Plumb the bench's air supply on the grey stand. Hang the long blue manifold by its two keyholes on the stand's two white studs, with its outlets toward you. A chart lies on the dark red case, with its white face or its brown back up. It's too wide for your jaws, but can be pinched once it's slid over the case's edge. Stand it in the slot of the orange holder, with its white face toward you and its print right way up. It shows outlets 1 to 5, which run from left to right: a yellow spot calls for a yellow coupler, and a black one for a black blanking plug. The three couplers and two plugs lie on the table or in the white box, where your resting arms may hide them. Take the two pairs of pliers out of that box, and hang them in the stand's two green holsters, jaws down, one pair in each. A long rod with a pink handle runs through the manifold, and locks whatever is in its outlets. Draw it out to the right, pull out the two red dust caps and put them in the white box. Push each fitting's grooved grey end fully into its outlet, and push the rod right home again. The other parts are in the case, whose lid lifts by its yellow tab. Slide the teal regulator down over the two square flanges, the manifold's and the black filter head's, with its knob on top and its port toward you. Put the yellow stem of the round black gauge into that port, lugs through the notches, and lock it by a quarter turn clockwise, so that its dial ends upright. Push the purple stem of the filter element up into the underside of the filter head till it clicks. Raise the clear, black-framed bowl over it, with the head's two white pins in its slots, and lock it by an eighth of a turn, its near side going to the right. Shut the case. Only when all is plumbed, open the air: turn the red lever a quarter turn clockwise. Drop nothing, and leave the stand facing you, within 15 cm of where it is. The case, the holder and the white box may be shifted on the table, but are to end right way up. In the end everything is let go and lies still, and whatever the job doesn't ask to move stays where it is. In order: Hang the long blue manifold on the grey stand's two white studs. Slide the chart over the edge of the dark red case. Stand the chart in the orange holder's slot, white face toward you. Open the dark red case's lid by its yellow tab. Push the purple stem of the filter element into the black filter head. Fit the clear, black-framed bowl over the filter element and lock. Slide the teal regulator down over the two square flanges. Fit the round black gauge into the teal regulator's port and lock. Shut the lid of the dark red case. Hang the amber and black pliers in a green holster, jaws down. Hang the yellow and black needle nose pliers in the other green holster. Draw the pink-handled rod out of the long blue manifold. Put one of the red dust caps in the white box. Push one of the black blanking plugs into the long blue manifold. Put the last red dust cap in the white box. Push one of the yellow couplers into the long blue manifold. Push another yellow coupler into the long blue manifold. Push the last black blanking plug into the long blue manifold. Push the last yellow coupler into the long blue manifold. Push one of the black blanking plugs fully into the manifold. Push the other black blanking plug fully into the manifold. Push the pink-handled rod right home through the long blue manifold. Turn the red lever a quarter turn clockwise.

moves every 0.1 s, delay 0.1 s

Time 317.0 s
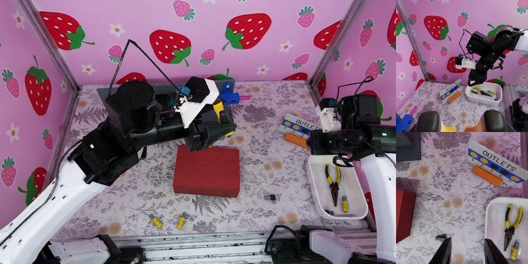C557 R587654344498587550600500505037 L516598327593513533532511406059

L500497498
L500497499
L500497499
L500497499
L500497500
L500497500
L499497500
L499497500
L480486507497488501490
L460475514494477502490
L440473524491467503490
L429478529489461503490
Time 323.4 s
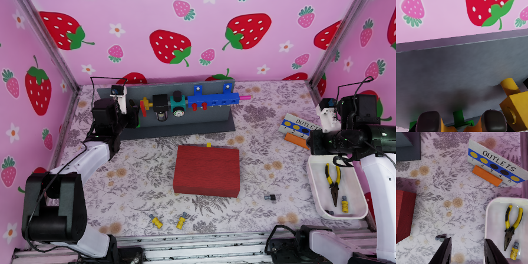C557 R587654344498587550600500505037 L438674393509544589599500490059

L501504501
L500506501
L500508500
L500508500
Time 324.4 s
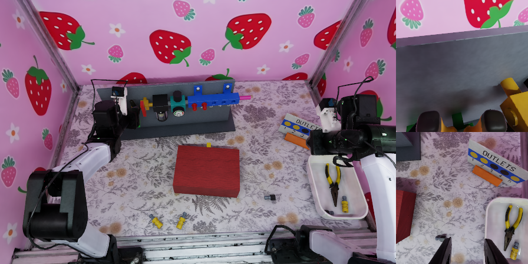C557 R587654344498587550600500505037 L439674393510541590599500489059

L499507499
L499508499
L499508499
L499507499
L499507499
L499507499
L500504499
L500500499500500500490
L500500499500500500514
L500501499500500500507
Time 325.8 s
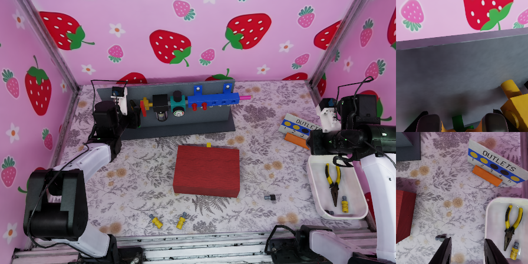C557 R587654344498587550600500505037 L439674394510540591599500489066

L500501497
L500501497
L500500498
L500498499
L500496500
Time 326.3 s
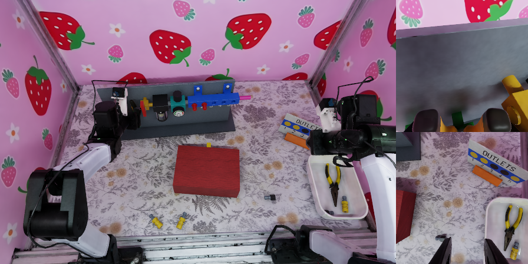C557 R587654344498587550600500505037 L439676393510543590599500489066

L500495500
L500494501
L500493501
L500493501
L500494501
L500495501
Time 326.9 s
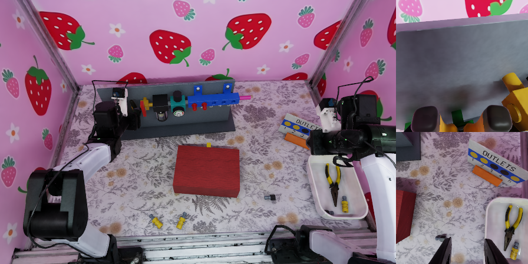C557 R587654344498587550600500505038 L439676393510543590599500489066

L500496501
L500497501
L500497501
L500498501
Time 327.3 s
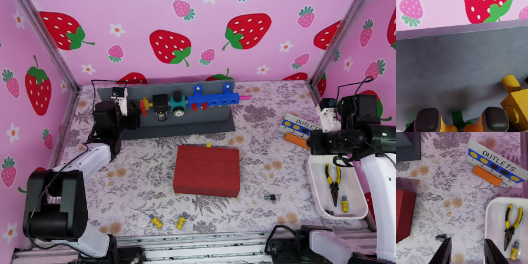C557 R587654344498587550600500505038 L439675393510542590599500489066

hold
hold
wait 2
R505505498498501501500 L499495489
R510510496496502501500 L498490477
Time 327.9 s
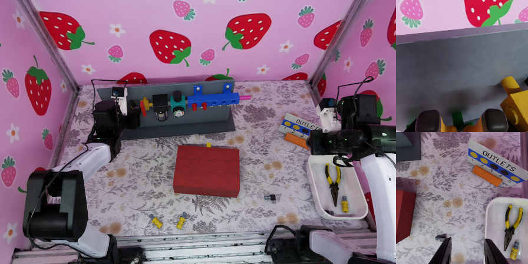C557 R587654344498587550600500505038 L439674393510542590599500489066

R518520492491504501500 L497489469
R524529489487505502500 L497497466
R523532488486504502500 L497509471495500500500
R523535487484503503500 L499520480492501500500
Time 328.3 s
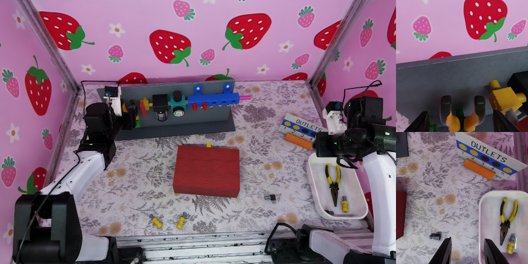C557 R595660343502590543600499496038 L437663385509535593600501490066

R523535486483503504500 L501525488492501500500
R524536485483504504500 L502525493493501500500
R524538483483504504500 L503523493493502500500
R524538482483504504500 L503522494494502500500
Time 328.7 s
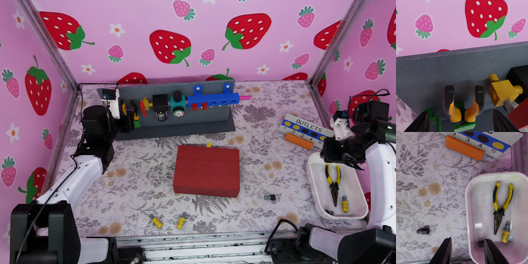C557 R603669340503595531600500490038 L437664383508537593600501491066

R525536483483504504500 L503521494494502500500
R527536484485503503500 L502518495495501500500
R528536484486503502500 L502512497496501500500
R529535484488502502500 L501507499
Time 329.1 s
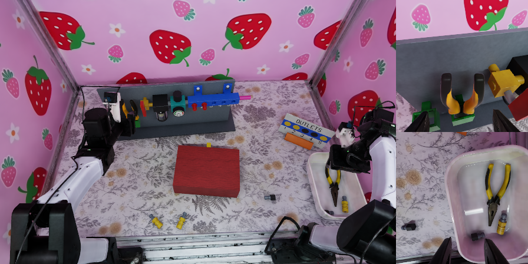C557 R613681335502599514598501482038 L437668382509541591599500490066

R529535486490502501500 L501504500
R528534487491501501500 L501503501
R524532488493500501500 L500503501
R519525491494499501500 L500502501
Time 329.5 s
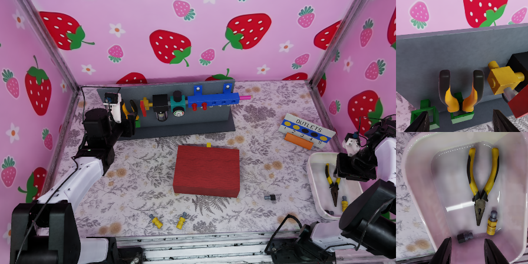C557 R622691331502600506598500478038 L437669382510541591599500489066

R512523493496498501500
R506521495496498501500
R503521494496499502500
R502519494496500503500
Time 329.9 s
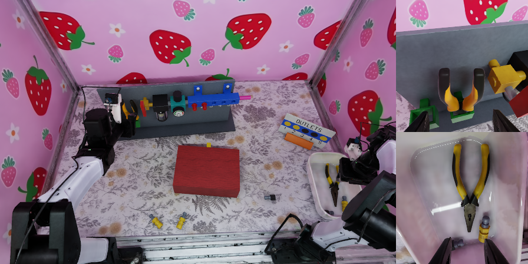C557 R626696331503600504598498479038 L437670382510542590599500489066

R502517494497500502500
R501516494497500502500
R499516494497499503500
R499515494497500503500
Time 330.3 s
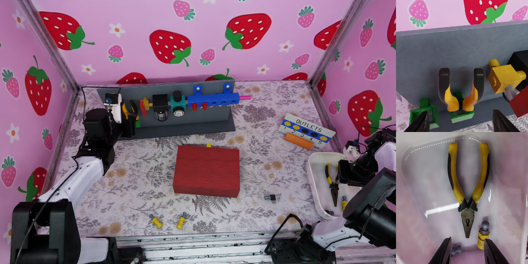C557 R627699331503600504598498479038 L437670382510542590599500489066

R498515494497500503500
R497512494497500503500
R497509494496500503500
R497507494496500503500
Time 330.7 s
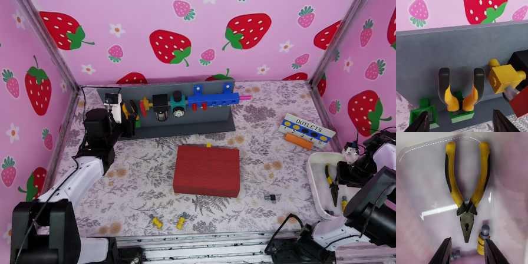C557 R627701331503600504598498479038 L437670382510542590599500489066

R496507494496500503500
R496506494496500503500
R496506493497500503500
R497505494497500503500
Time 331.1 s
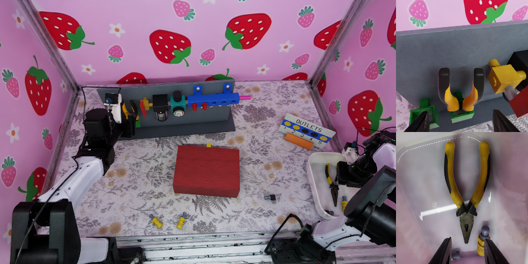C557 R627702331503600503598498479038 L437670382510542590599500489066

R497504495497500503500
R498502496
R498500498
R499498498
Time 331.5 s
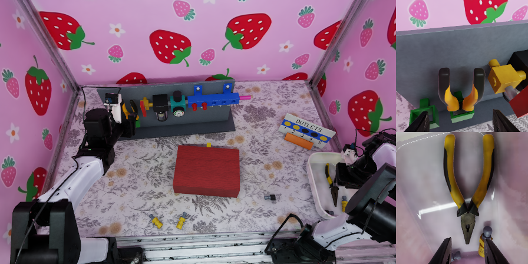C557 R627704330501600501598499479038 L437670382510542590599500489066

R499498499
hold
R500498501
R501498502
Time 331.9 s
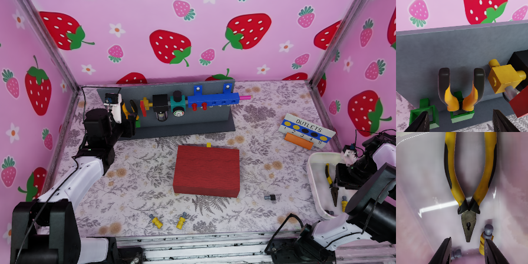C557 R626704329500600500598500479038 L437670382510542590599500489066

R501498502
R501498502
R501498502
R501498502
R501498502
R500495496503499499500
R499492490503498499500
R496482474506496499500
R491477459508494500500
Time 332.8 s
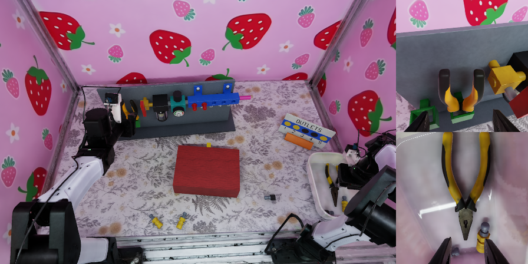C557 R628700328503600504598498479038 L437669382510542590599500489066

R487472446509492501500
R484471443509490502500
R481477449509487503500
R478483455508485504500
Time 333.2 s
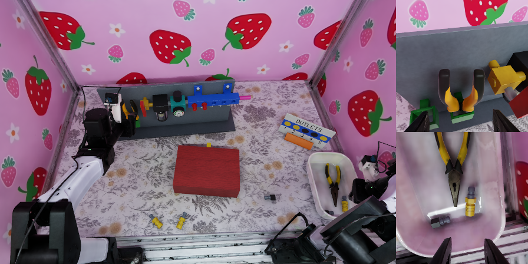C557 R629688309507598516598496479038 L437669382510542590599500489066

R477491467507485505500
R476494471509484505500
R476496472512483504500
R476497471515482503500
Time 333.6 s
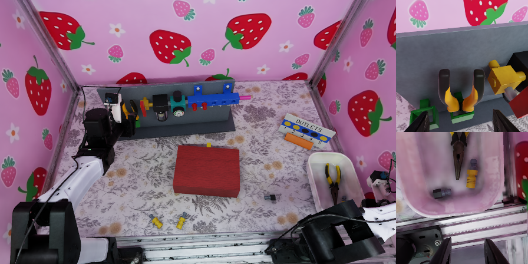C557 R626684298505597522599498486038 L437669382510542590599500489066

R475498474517480502500
R472514491518479501500
R471530505519478501500
R471539514518480501500
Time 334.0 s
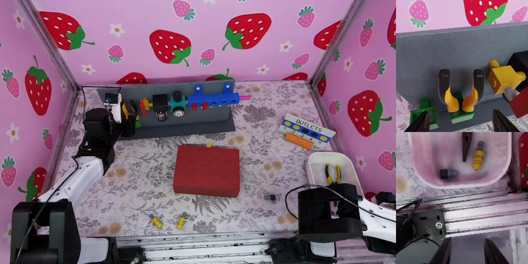C557 R620687287500593536600501497038 L437669382510542590599500489066

R480535517515485499500
R490529516510490497500
R495525516507493497500
R496521514506495498500
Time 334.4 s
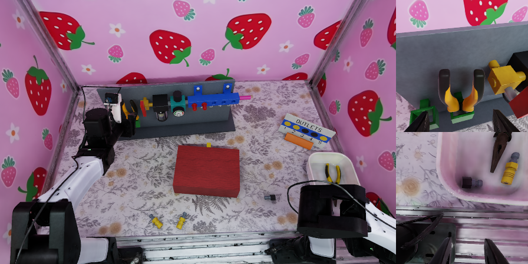C557 R614697290494589546600502509038 L437669382510542590599500489066

R496518512505497499500
R496515510504498499500
R496511509504499500500
R495510508504499501500
